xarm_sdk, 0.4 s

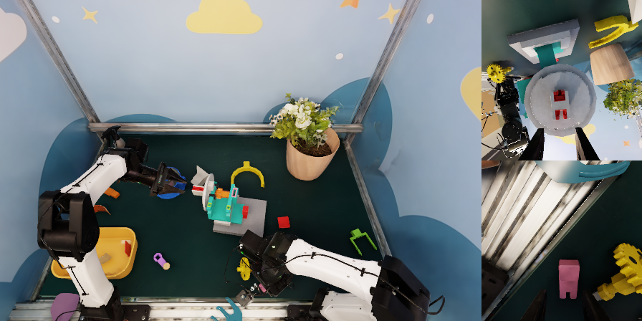R 87 -147 59, -7 5 -100, 77 63 -2, 38. L 360 133 176, -2 -88 -48, 96 -15 25, 32. Camera -117 -63 898, 63 0 -77, 0 -100 0
right.set_servo_cartesian([87.2, -147.3, 58.9, -178.7, -4.4, 129.2])
right.set_gripper_position(332)
left.set_servo_cartesian([359.9, 132.7, 176.0, 152.8, 57.1, 57.5])
left.set_gripper_position(280)

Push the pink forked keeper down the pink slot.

right.set_servo_cartesian([89.8, -142.2, 34.4, -179.7, -4.7, 128.7])
right.set_gripper_position(320)
left.set_servo_cartesian([359.6, 132.8, 175.9, 153.0, 57.1, 57.7])
